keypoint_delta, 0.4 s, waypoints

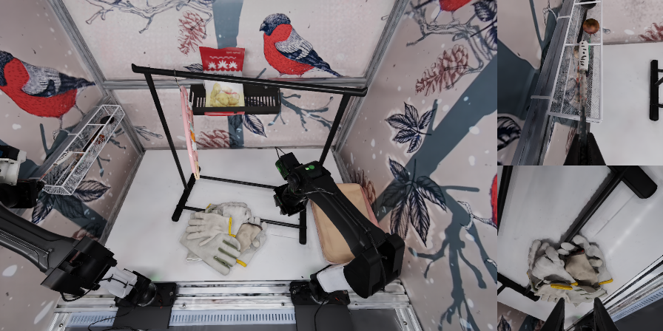R 112 666 363, -21 97 10, 44 19 -88, 29. L -583 462 324, -17 63 76, 98 16 9, 7. Camera 873, 0 76 65, 100 1 0

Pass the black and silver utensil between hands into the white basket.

R500500500498499506502501498 L470519557506520480520522485
